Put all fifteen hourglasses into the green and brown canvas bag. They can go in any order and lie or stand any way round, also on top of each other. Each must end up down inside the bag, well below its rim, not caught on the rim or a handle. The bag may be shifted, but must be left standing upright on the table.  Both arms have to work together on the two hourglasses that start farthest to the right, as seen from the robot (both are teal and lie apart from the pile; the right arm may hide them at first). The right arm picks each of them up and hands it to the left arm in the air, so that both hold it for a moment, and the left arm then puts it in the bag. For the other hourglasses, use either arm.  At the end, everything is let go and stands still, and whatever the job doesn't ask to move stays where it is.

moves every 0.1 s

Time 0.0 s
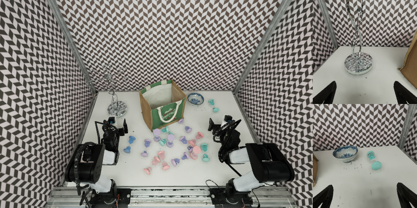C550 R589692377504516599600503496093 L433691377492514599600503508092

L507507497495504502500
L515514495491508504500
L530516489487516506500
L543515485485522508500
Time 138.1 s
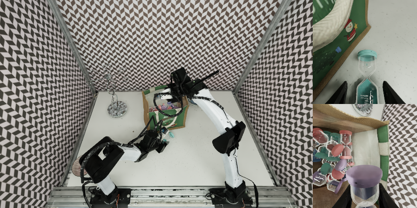C550 R508659398454575547475438575035 L508714356559559555568501426056

R468546514490479512490 L520510517503500497500
R469540511492480512490 L518508514502500497500
R470534508494481513490 L514505511502500497500
R471531505495481513490 L511504508
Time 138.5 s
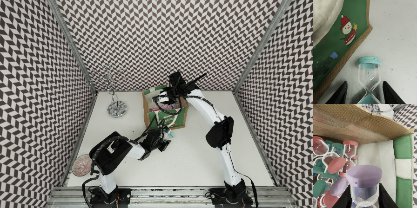C550 R500673403441574532469442576035 L511717359559558556568501427056

R474529505495483513490 L509503505
R477529505495485512490 L508502504
R483528503495488509490 L507501503
R487525501495490507490 L507502503
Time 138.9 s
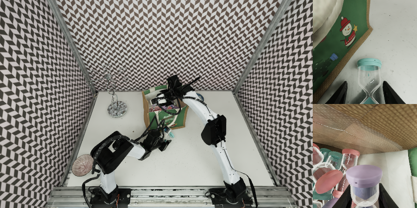C550 R494682406431569522466442574035 L511717360560557557568501427056

R491518499496493506490 L506502503
R493514498496494505490 L506503503
R496510497497496503518 L505502501499500500462
R498512497496496502518 L504502500499500500462
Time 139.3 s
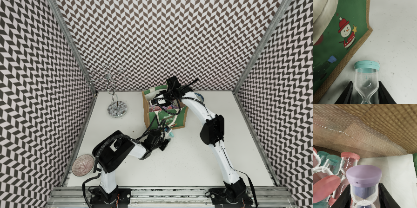C550 R492684406428566520466441573044 L512717360560556557568501427038

R499512497496497501514 L502500499499500500480
R500513497496497501500 L501501500499499500481
R501516496495498500500 L500501500499499500481
R501516496495498500500 L500500500499500500481
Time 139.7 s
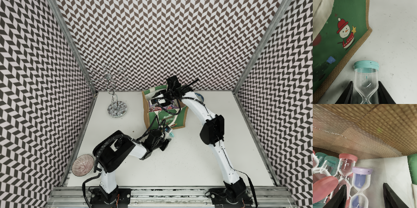C550 R492682406427565520466440572051 L513717360560557557568501427038

R505514496494500498500 L494498494498500502490
R509511495493503497500 L488496487496501504490
R517499493492508496500 L480482475497505508490
R523485492492512495500 L474468465498508511490
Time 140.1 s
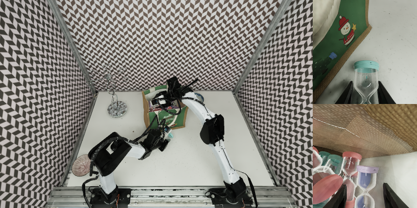C550 R493686405428567517467444576051 L510714358558560555568501426038

R531468490492516494500 L479453466503514513490
R536451491495519495500 L487449470505518515490
R540442489496521496500 L491453479505519518490
R542439486496523497500 L493450486505520519490
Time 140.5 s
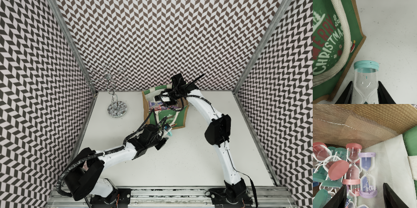C550 R502677404434571524477451584051 L507694353559561552557514419038

R545441482495527497500 L491444495506520520490
R549446479493530498500 L488440499507520521490
R555451472490535499500 L484437506507519522490
R560452468489539500500 L482438509508518522490
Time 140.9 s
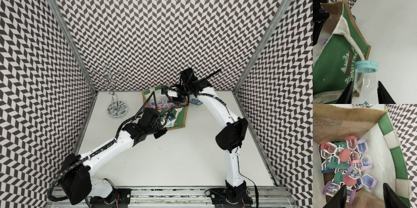C550 R516663397443574535500457590051 L507669358557564552542532415038

R566461459488542502500 L481449515507517524490
R569468453487544503500 L481464520505516526490
R570482447487545503505 L478481527503514529490
R569490447488545503505 L476488533503512530490
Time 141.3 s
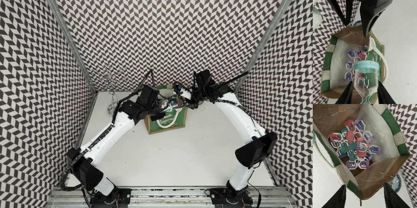C550 R535655382458579544536470588054 L504651370549569553524548415038

R567502446489543503500 L473495539503510530490
R566507447491542503500 L472499543504509529490
R557507453494537503500 L474504539503507525490
R548505460497531502500 L477506534503506522490
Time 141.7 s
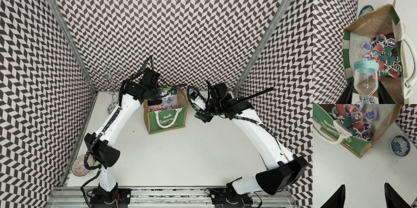C550 R553658365473583548566480572056 L499647387535575556508557418038

R535501472499523502500 L483505521502505516490
R526501480500517501500 L488503514501504511490
R517500489501511500500 L490502504500503507490
R511499493501507499500 L492501500499502504490
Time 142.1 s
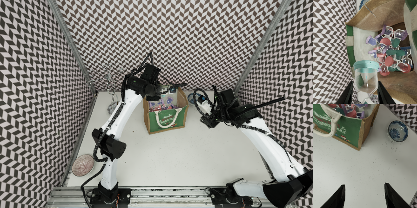C550 R558660359477584550576483563056 L497647392530577557500560420038

R509497495502505499500 L493503498499502503490
R508496496502504499500 L494502498
R508495496502504499500 L495502499
R508495496502504498500 L495502499
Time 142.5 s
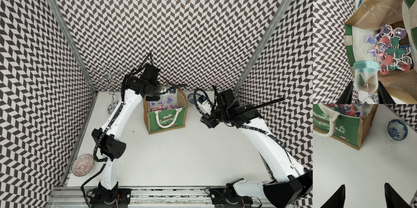C550 R559659359478584550577483561056 L496648392529577556498559420038

R507496496502503499500 L496502499
R505497496 L497501498
R502500498 L499501498
L499500498
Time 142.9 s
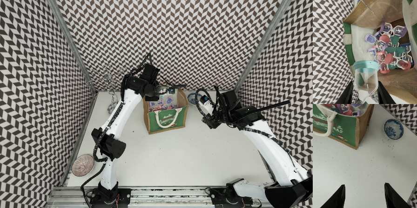C550 R560658358480583553578481559056 L495648393528578556497559419038

L499499498
L499498498
L500496498
L499496499
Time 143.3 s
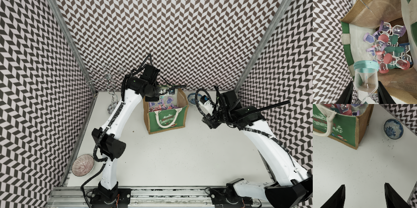C550 R560658358480583553578481559056 L495649392528579555497558419038

L500495499
L500495499
L500495499
L500495499
L500496499
L500497499
hold
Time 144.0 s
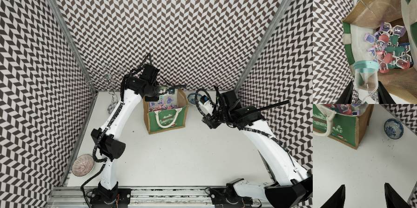C550 R560658358480583552578481559056 L495648392528578556497559419038

hold
hold
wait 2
L508509499494501495490
L516517497489503490490
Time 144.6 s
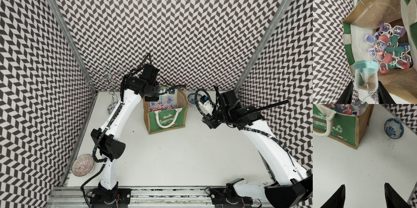C550 R560659358480583552578481559056 L495648392530578555497558419038

L528535499479505483490
L538552503471506479490
L543566507467506478490
L544574506465506479490
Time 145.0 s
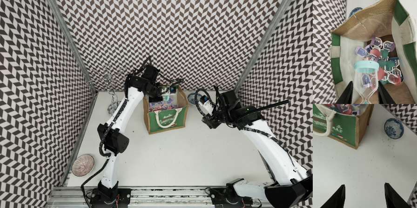C550 R560659358480583552578481559056 L504660394546581536502540408038

L541566500467506481490
L538553498472506481490
L535546495475507483490
L532546493477507485490
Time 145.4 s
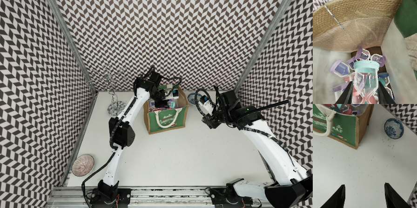C550 R560659358480583552578481559056 L514676394559580514501516401038

L528544492480507488490
L523544490481506491490
L518535492485505493490
L514527493488503495490
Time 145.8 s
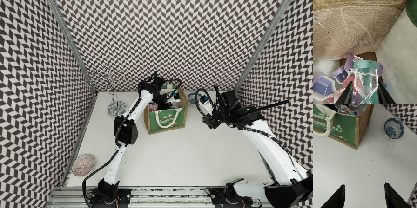C550 R560659358480583552578481559056 L518686393564577501497504400038

L511519494491502496515
L508515494492502497515
L507514495493502497513
L506515495493501498500
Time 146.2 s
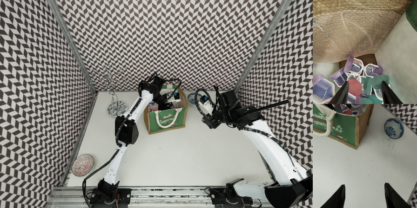C550 R560659358480583552578481559056 L519686393566575500496504400052

L506519494492501499500
L506519494492501499500
L501516496494499502500
L495509499497497504500
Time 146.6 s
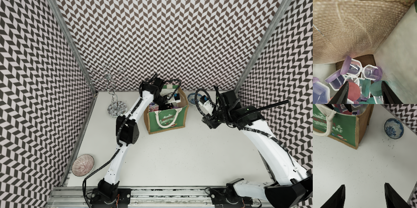C550 R560659358480583552578481559056 L520688393566575497496500400052

L486490502502494506500
L479475504507492508500
L472461504510490509500
L466446503513488509500
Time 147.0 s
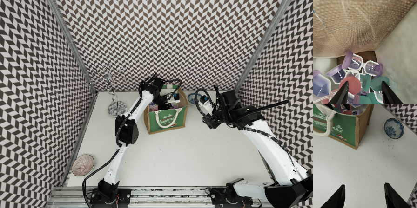C550 R560659358480583552578481559056 L517687393562579502501502400052

L460437501514486509500
L456438499514484509500
L452444493511481510500
L449449488509478510500
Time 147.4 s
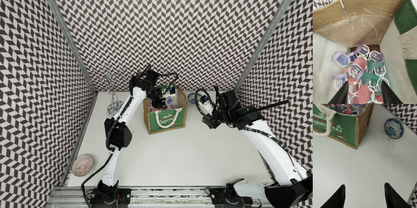C550 R560659358480583552578481559056 L506670392555581519514513402052

L444450480507472508500
L440450473507468507500
L436456465506463505500
L434461461507461503500
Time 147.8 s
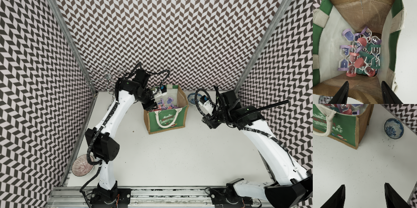C550 R560659358480583552578481559056 L490659380543584533539516409052

L434479458505460502506
L435491460505460501506
L443500466505464500500
L450503471506468500500
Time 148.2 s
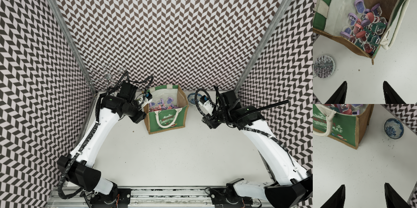C550 R560659358480583552578481559056 L474658365530585543564516424057

L462501482507476500500
L471499489507483501500
L481494499507489501500
L487494503506492501500
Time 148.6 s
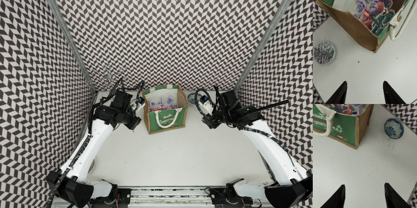C550 R560659358480583552578481559056 L466660358523585548575515436057

L490493505506494501500
L490493504505495502500
L490493503505495502500
L490493503505496502500
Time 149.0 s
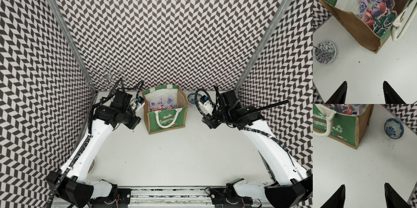C550 R560659358480583552578481559056 L466660359522584549577516438057

L492493502505496502500
L494494501504498501500
L497497501
hold
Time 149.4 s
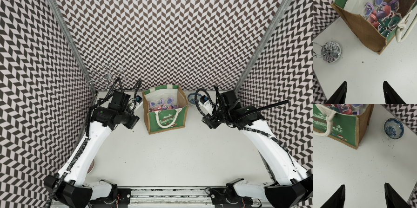C550 R560659358480583552578481559056 L464658359520582553578519441057

L501502501
L501502500
L501502500
hold
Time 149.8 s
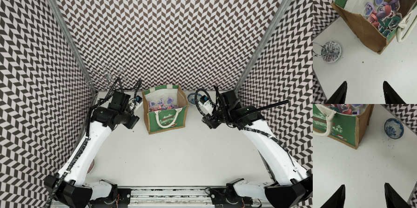C550 R560659358480583552578481559056 L464658359520582553578519441057

hold
hold
hold
hold
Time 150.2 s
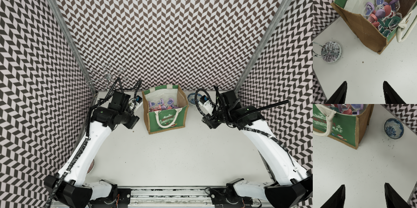C550 R560659358480583552578481559056 L464658359520582553578519441057

hold
hold
hold
hold
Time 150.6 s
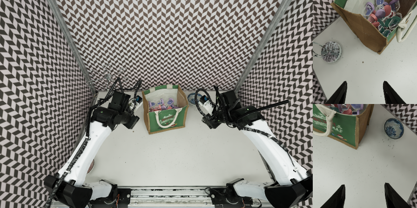C550 R560659358480583552578481559056 L464658359520582553578519441057

done
